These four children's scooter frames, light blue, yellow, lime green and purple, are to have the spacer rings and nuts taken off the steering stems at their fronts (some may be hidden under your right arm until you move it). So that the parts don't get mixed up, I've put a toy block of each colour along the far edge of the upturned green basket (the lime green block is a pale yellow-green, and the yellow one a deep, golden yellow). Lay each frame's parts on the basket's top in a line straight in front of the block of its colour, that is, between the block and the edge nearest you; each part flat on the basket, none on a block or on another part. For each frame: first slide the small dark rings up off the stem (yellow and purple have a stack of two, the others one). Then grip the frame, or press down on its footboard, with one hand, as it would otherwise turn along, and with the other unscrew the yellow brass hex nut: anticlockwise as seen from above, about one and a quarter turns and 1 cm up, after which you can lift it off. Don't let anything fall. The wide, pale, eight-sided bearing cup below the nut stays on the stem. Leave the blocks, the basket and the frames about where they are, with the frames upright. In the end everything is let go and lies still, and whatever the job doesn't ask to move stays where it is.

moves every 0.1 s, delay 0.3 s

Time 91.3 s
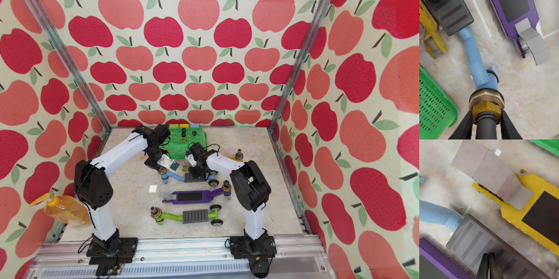C549 R485711370466593515578519559000 L447689368506600499456502410030

R522539479489501487500 L499502500493409500490
R522539479489501487500 L500501500492395500490
R522539479489501487500 L500501500491387500490
R522539479489501487500 L500501500491378500490
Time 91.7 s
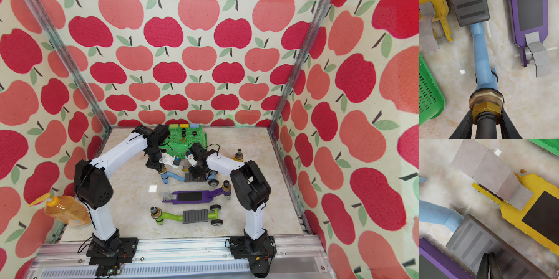C549 R485711370466593515578519559000 L447689368506600499491500400030

R522539479489501487500 L500501500490370500490
R522539479489501487500 L500501500489361500490
R522539479489501487500 L500501500489352500490
R522539479489501487500 L500501500488344500490
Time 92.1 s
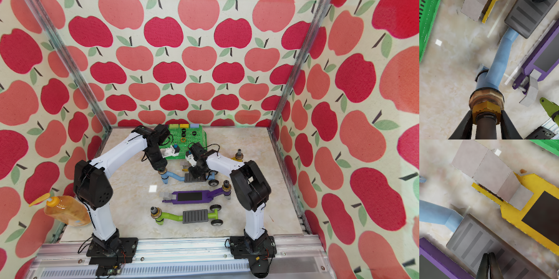C549 R485711370466593515578519559000 L446689368506600499563496423030

R522539479489501487500 L500501500487335500490
R522539479489501487500 L500501500488345500490
R522539479489501487500 L500501499488355500490
R522539479489501487500 L500501500490377500490
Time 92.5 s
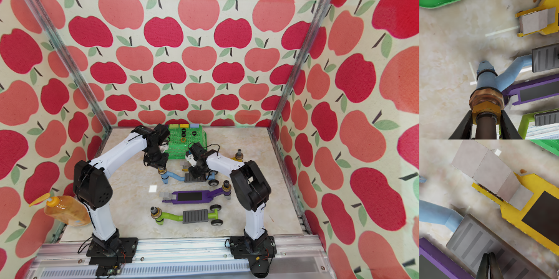C549 R485711370466593515578519559000 L446688368506600499599494489030

R522539479489501487500 L500501500491399500490
R522539479489501487500 L500502500493421500490
R522539479489501487500 L500502500495443500490
R522539479489501487500 L500502500496464501490
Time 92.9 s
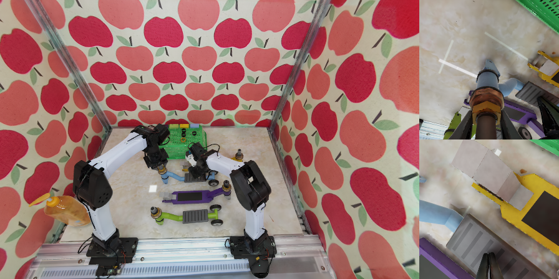C549 R485711370466593515578519559000 L446688368506600499579496562030

R522539479489501487500 L500502500497479501490
R522539479489501487500 L500502501498487501523
R522539479489501487500 L501502501498491501523
R522539479489501487500 L500502501499494501516
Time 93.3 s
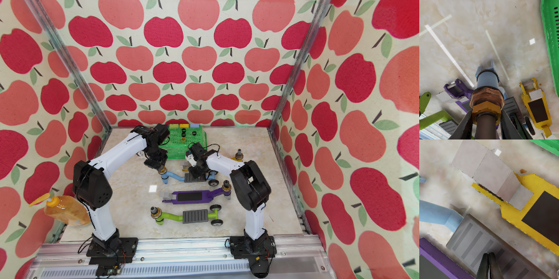C549 R485711370466593515578519559000 L446688367507600499540498592030

R522539479489501487500 L499502502499496502500
R522539479489501487500 L498503501
R522539479489501487500 L498503501
R522539479489501487500 L498503500
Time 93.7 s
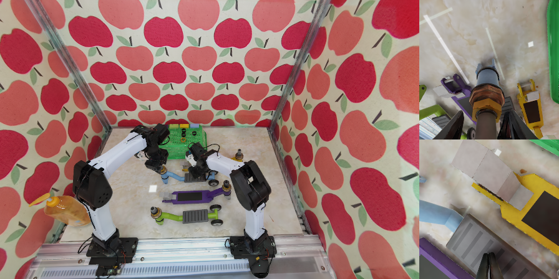C549 R485711370466593515578519559000 L447688367508600498531499595051

R522539479489501487500 L498502500
R522539479489501487500 L498500501503527501500
R522539479489501487500 L498498501505551500500
R522539479489501487500 L499498501507583500500
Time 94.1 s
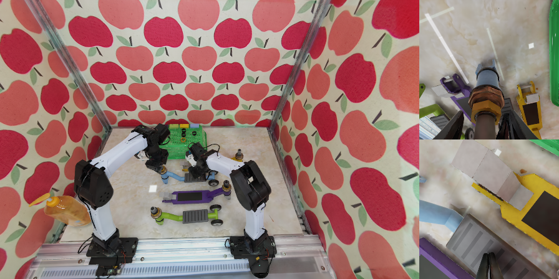C549 R485711370466593515578519559000 L447688367508600497529500596051

R522539479489501487500 L500498500508604500500
R522539479489501487500 L500498500509619500500
R522539479489501487500 L500498501510630499500
R522539479489501487500 L500498501511641499500
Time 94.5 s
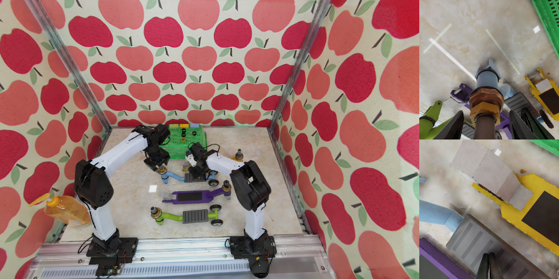C549 R485711370466593515578519559000 L446688367507600498568497573051

R522539479489501487500 L500498502511652498500
R522539479489501487500 L501498502512663498500
R522539479489501487500 L501498502513674498500
R522539479489501487500 L502498503512664498500
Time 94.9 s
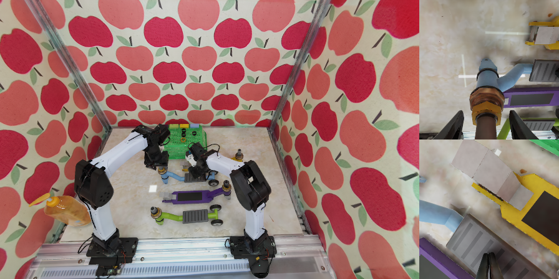C549 R485711370466593515578519559000 L446688367506600497600494495051

R522539479489501487500 L502498503511654497500
R522539479489501487500 L503498503510629497500
R522539479489501487500 L503498503508605497500
R522539479489501487500 L504498503506580497500
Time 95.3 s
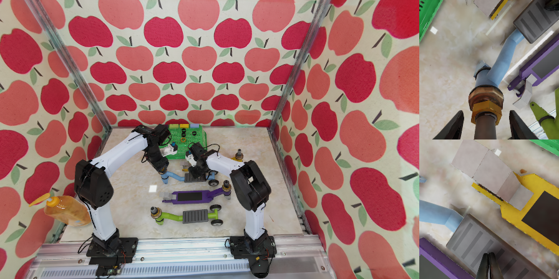C549 R485711370466593515578519559000 L446688367504600498562495421051

R522539479489501487500 L504498503505556497500
R522539479489501487500 L504498502503533498500
R522539479489501487500 L503499502502518498500
R522539479489501487500 L503499502502510498500
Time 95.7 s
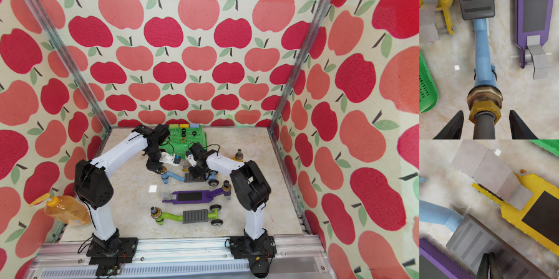C549 R485711370466593515578519559000 L446688368504600498487499401051

R522539479489501487500 L504499502501507498500
R522539479489501487500 L504499501501505498500
R522539479489501487500 L504499501501503498500
R522539479489501487500 L503500501
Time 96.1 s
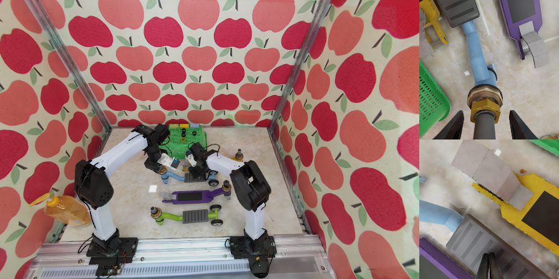C549 R485711370466593515578519559000 L446688368504600499468500405051

R522539479489501487500 L503500501
R522539479489501487500 L502500500
R522539479489501487500 L502500500
R522539479489501487500
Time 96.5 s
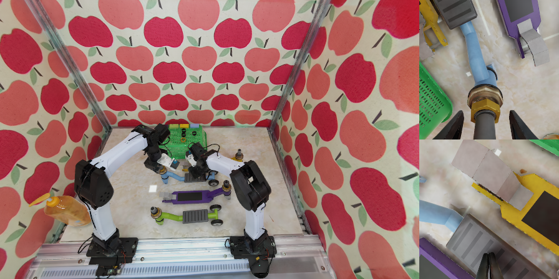C549 R485711370466593515578519559000 L446688368504600499465500406051

R522539479489501487500
R522539479489501487500
R522539479489501487500
R522539479489501487500
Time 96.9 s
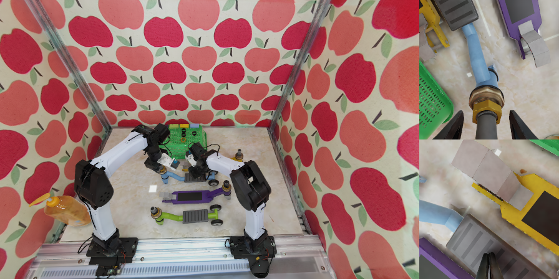C549 R485711370466593515578519559000 L446688368505600499464501407051

R522539479489501487500
R522539479489501487500 L500500499500505500467
R522539479489501487500 L500500499500510500467
R522539479489501487500 L499500499500509500483
R522539479489501487500 L500500499500507500489
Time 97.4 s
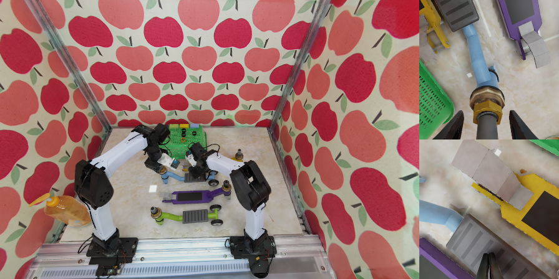C549 R485711370466593515578519559000 L447688368506600499464501407044

R522539479489501487500 L500501499499481500489
R522539479489501487500 L500501499497456500489
R522539479489501487500 L500501500495425500490
R522539479489501487500 L500500500493403500490
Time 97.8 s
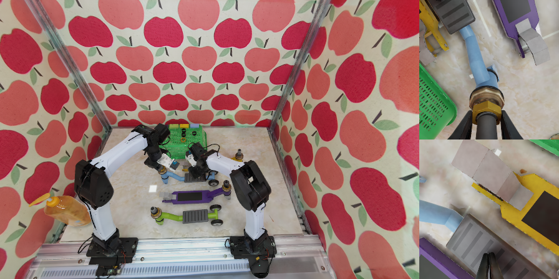C549 R485711370466593515578519559000 L447688368506600499460501408031

R522539479489501487500 L500501500492388500490
R522539479489501487500 L500500500492380500490
R522539479489501487500 L500500500491371500490
R522539479489501487500 L500500501491363500490
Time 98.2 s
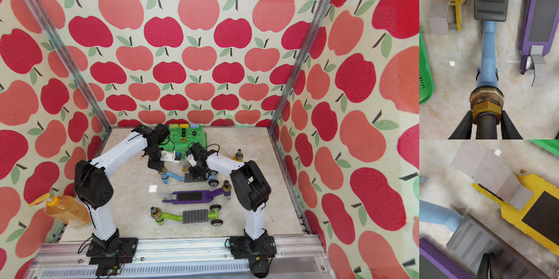C549 R485711370466593515578519559000 L446688368505600499520498402030

R522539479489501487500 L500500501490354501490
R522539479489501487500 L500500501489345501490
R522539479489501487500 L500500501489337501490
R522539479489501487500 L499500501488328501490
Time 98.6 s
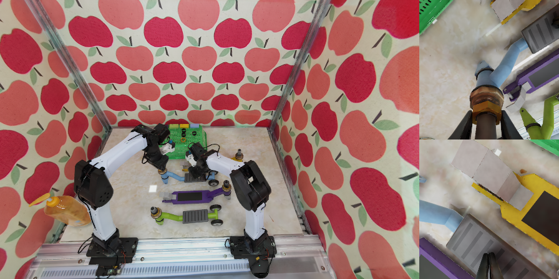C549 R485711370466593515578519559000 L446688368506600498588494452030

R522539479489501487500 L499500501489339501490
R522539479489501487500 L499500501489351501490
R522539479489501487500 L498500501491375501490
R522539479489501487500 L498500501493400501490
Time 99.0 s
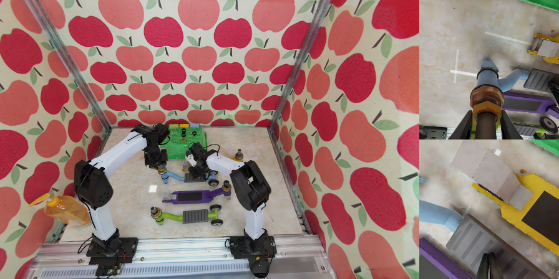C549 R485711370466593515578519559000 L446687367506600498593495537030

R522539479489501487500 L498501501494424501490
R522539479489501487500 L498501500496449501490
R522539479489501487500 L498501500497470501490
R522539479489501487500 L498501500498484502490
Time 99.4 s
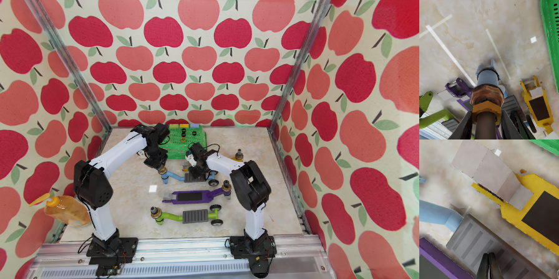C549 R485711370466593515578519559000 L446687367507600498534499594030

R522539479489501487500 L498501500499491502523
R522539479489501487500 L499502500499494501523
R522539479489501487500 L498501501500496501515
R522539479489501487500 L498501501
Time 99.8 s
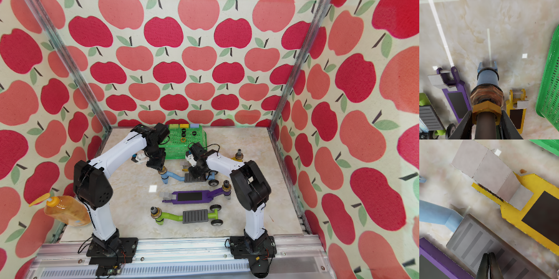C549 R485711370466593515578519559000 L446687367507600498504501600034

R522539479489501487500 L498502500
R522539479489501487500 L498501500
R522539479489501487500 L498501500
R522539479489501487500
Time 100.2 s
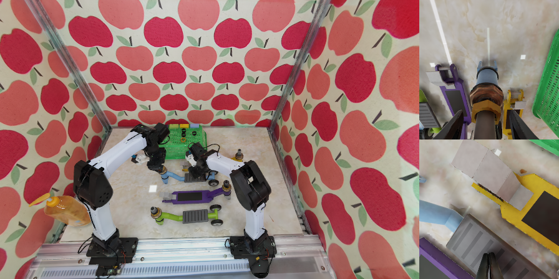C549 R485711370466593515578519559000 L447687367508600499500501600052

R522539479489501487500 L499501500501526501500
R522539479489501487500 L499500500503551501500
R522539479489501487500 L499500500506582501500
R522539479489501487500 L499498499508604501500
R522539479489501487500 L499497499509618500500
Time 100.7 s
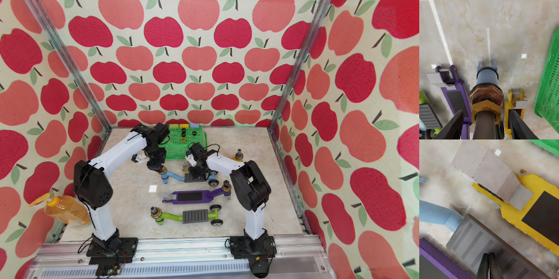C549 R485711370466593515578519559000 L447687367508600498509501600052

R522539479489501487500 L498498500510629500500
R522539479489501487500 L498497500511640500500
R522539479489501487500 L498498500512651500500
R522539479489501487500 L499497500512662500500
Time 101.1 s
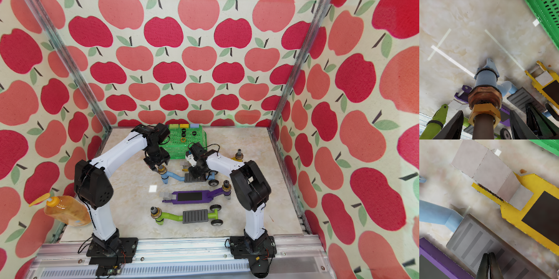C549 R485711370466593515578519559000 L447688368507600498577496564052

R522539479489501487500 L499497501513673500500
R522539479489501487500 L499498501513663500500
R522539479489501487500 L499497501512653499500
R522539479489501487500 L500497502510628499500
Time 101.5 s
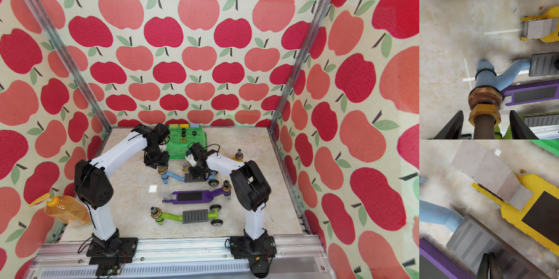C549 R485711370466593515578519559000 L447688368507600498598493483052

R522539479489501487500 L500497502508604499500
R522539479489501487500 L501497502507579499500
R522539479489501487500 L501497502505554499500
R522539479489501487500 L501497502503532499500
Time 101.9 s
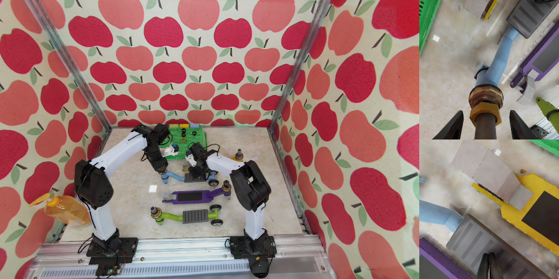C549 R485711370466593515578519559000 L446688368505600498551495414052

R522539479489501487500 L501497501502518499500
R522539479489501487500 L502497502502510499500
R522539479489501487500 L502497502502506499500
R522539479489501487500 L502497502501504499500
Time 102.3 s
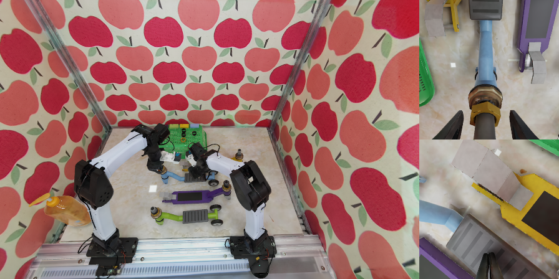C549 R485711370466593515578519559000 L446688368505600498502498400052

R522539479489501487500 L501497502501503499500
R522539479489501487500 L502497502
R522539479489501487500 L502499501
R522539479489501487500
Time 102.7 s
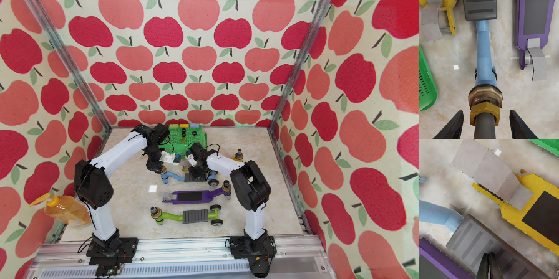C549 R485711370466593515578519559000 L446688368505600498496499400052

R522539479489501487500
R522539479489501487500
R522539479489501487500 L500500499500503500467
R522539479489501487500 L500500499500507500467
R522539479489501487500 L500500499500507500483
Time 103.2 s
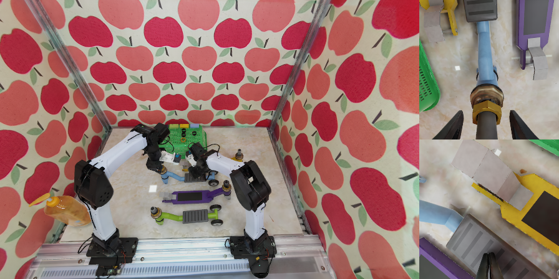C549 R485711370466593515578519559000 L446687368506600499495499400052

R522539479489501487500 L500500500500505500489
R522539479489501487500 L501501500499481500489
R522539479489501487500 L501501500497459500489
R522539479489501487500 L500501500495431500490
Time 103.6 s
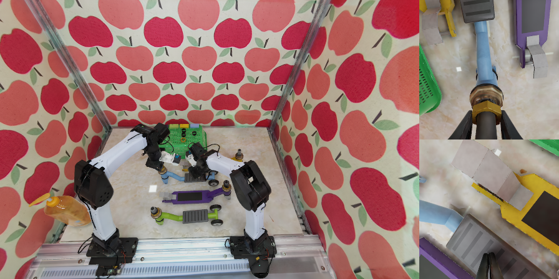C549 R485711370466593515578519559000 L446687368506600499490499400030

R522539479489501487500 L500501500494412500490
R522539479489501487500 L500500500493400500490
R522539479489501487500 L500500500493393500490
R522539479489501487500 L500500501493388500490
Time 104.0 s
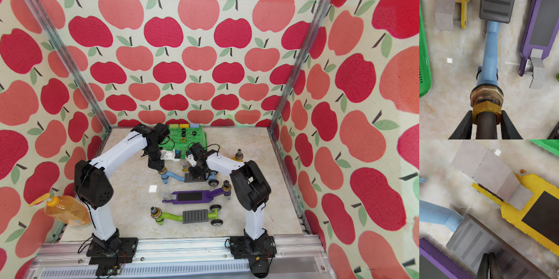C549 R485711370466593515578519559000 L446687368505600499527497404030

R522539479489501487500 L500500501492382501490
R522539479489501487500 L500500501492376501490
R522539479489501487500 L499500501491370501490
R522539479489501487500 L499500501491365501490
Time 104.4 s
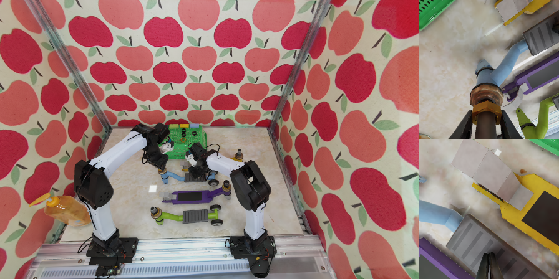C549 R485711370466593515578519559000 L446687368506600498591494458030

R522539479489501487500 L499500501490359501490
R522539479489501487500 L499500501491372501490
R522539479489501487500 L499500501492384501490
R522539479489501487500 L499501501494409501490
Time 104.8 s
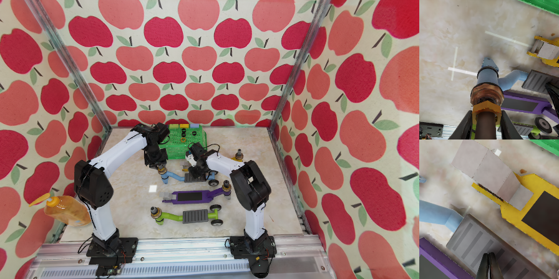C549 R485711370466593515578519559000 L446687367506600497591495542030

R522539479489501487500 L498501501495433501490
R522539479489501487500 L498501500497458501490
R522539479489501487500 L498501500499477501490
R522539479489501487500 L499501500500487501490
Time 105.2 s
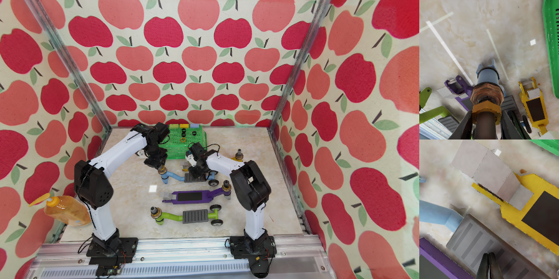C549 R485711370466593515578519559000 L446686367507600498530500595030

R522539479489501487500 L499501500500492501490
R522539479489501487500 L498501500500495501535
R522539479489501487500 L498501500500497501535
R522539479489501487500 L498501500500499501522
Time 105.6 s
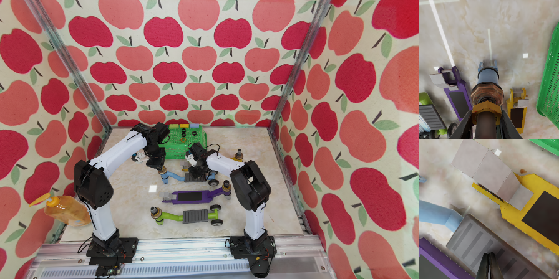C549 R485711370466593515578519559000 L446686367507600498505502600030

R522539479489501487500 L499501498
R522539479489501487500 L498501499
R522539479489501487500 L498501499
R522539479489501487500 L498501499
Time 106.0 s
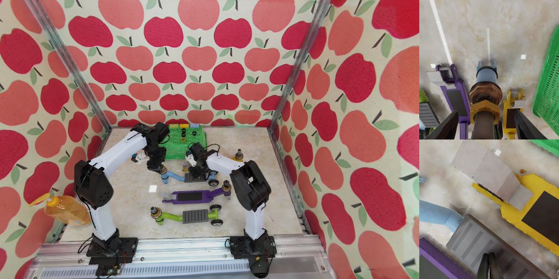C549 R485711370466593515578519559000 L447686368508600499501501600063

R522539479489501487500 L498500499
R522539479489501487500 L498500499501528501500
R522539479489501487500 L498500499503555501500
R522539479489501487500 L499500498506589500500
R522539479489501487500 L499500498507612500500
R522539479489501487500 L499500498508627500500
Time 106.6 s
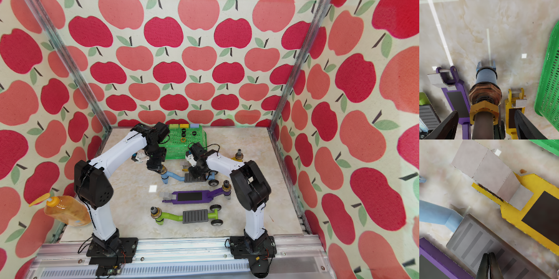C549 R485711370466593515578519559000 L447686368507600499512500599063

R522539479489501487500 L500500498509641500500
R522539479489501487500 L500500498509631500500
R522539479489501487500 L500499499508622500500
R519533482490501489500 L500499499511596499500
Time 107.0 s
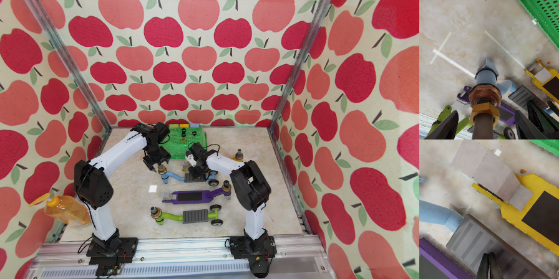C549 R485711370466593515578519559000 L446686368507600499580495559063

R515527486492500491500 L500499500514571498500
R511521489494500493500 L501497500521545493500
R508516492495500495500 L504489506528523487500
R504510495497499497500 L507484512535511482500
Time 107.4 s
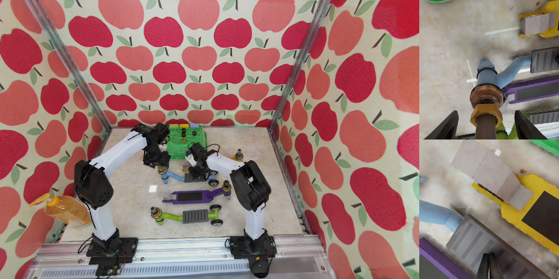C549 R485711370466593515578519559000 L446688367506600497597494478063

R501505499499499499500 L510482520539505479500
R502495499 L512483524539502477495
R502486499 L513482527539500477495
R502476499 L515479528537500478500
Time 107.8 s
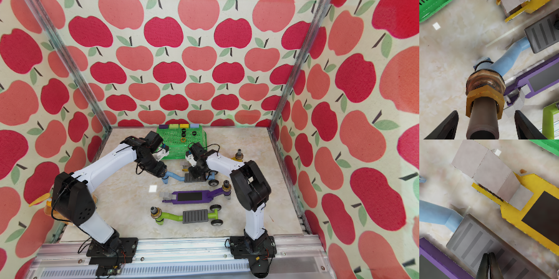C549 R485711370466593515578519559000 L443690362514598513587494452063

R501467500 L516475527534500479500
R500470502 L516473527527500483500
R501477501 L514473524519501487500
R501483500 L512474521514501490500
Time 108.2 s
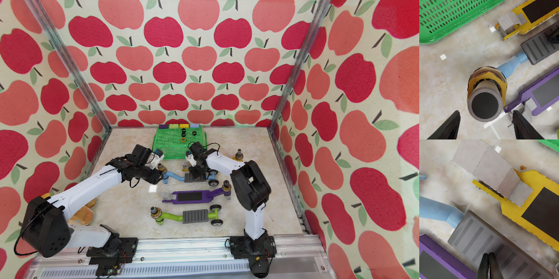C549 R486709370467593513579519558000 L443692362528587540587495450059

R500484501 L510478516510501492500
R499483503503499502500 L508482512508501494500
R498482503503499502500 L507483510507501494500
R498483504503499502500 L506485509506501495500
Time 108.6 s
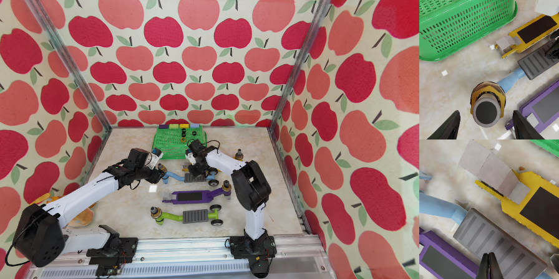C549 R486707369468594512579519558000 L444690365534579552586496450059

R499487503503499502500 L504488507505500496500
R500493501 L503491504503500498500
L502495502
R501503500 L501497501
